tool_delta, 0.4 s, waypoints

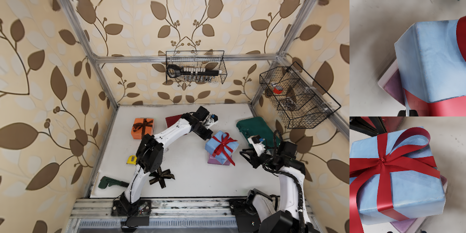R 343 708 334, -56 55 62, 81 18 56, 23. L 188 742 452, 60 80 5, 49 -31 -81, 4. Camera 885, -2 77 63, 100 2 0

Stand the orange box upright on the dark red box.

R559471498511492480484 L502487397506512474519
